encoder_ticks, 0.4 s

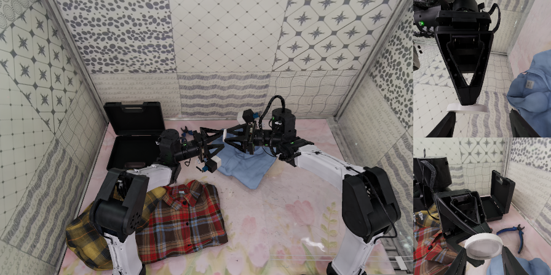R joints 22 105 76 11 -52 -15, 421 1 256, 25 95 -19, 97 -26 -1, 43. L joints -18 107 59 49 51 83, 421 32 237, 35 -94 1, -12 -6 -99, 64. Camera -112 77 893, 64 0 -77, -1 -100 -1
2296,3246,2917,2174,1452,1878,43,1840,3270,2718,2604,2631,2993,64

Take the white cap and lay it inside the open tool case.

2296,3246,2917,2174,1452,1878,38,1828,3264,2749,2581,2626,3039,64
